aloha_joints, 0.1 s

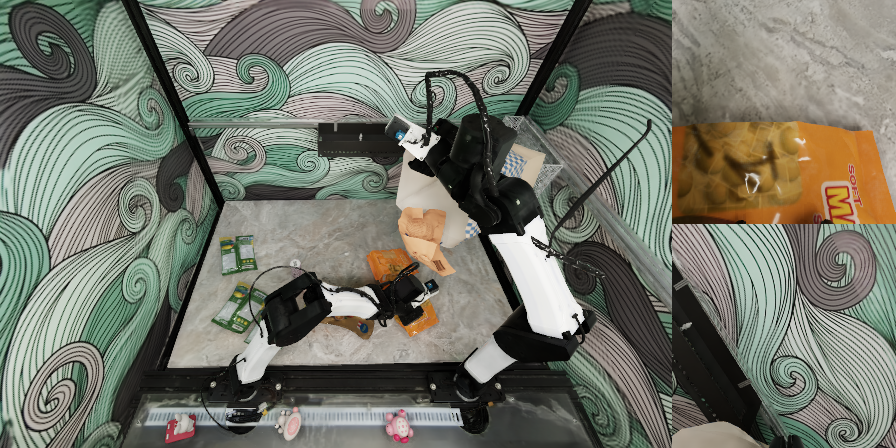R joints 36 93 133 -42 26 -60, 362 -116 592, 98 19 -3, 12 -47 87, 3. L joints -66 122 79 -4 -1 2, 216 -198 60, 28 -63 -72, -93 -38 -3, 31. Camera -153 60 887, 65 0 -76, 0 -100 0
[-1.154, 2.124, 1.385, -0.068, -0.015, 0.037, 0.32, 0.633, 1.624, 2.318, -0.732, 0.449, -1.043, 0.04]

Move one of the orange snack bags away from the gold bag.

[-1.209, 2.241, 1.432, -0.064, -0.014, 0.008, 0.32, 0.633, 1.624, 2.318, -0.732, 0.449, -1.043, 0.00]
